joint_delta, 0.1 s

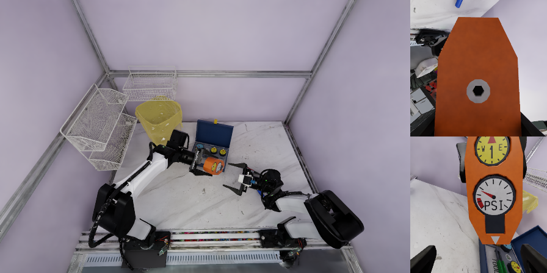R joints 23 77 12 67 -48 -27, 228 -62 189, 31 95 2, 84 -28 47, 93. L joints -25 85 67 -32 69 -97, 235 16 264, -21 -94 -27, 77 -33 55, 68. Camera -128 64 901, 64 -2 -77, -2 -100 2

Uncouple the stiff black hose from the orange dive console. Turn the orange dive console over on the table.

R507495511605517524501 L500500500500500500459
